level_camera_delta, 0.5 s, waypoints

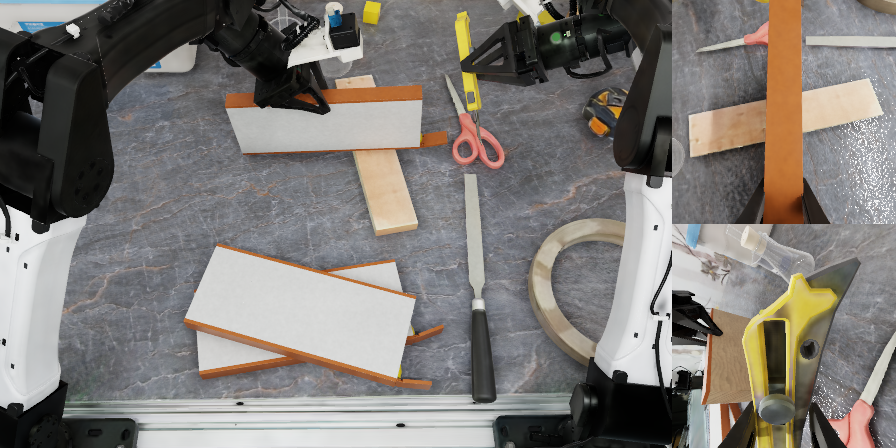R 204 615 608, -87 49 9, 48 77 42, 36. L -10 612 544, 64 77 0, -2 1 -100, 22. Camera 727, 2 87 50, 100 -2 0

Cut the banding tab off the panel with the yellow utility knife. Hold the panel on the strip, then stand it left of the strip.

R448517516488509526465 L490527493493498508478
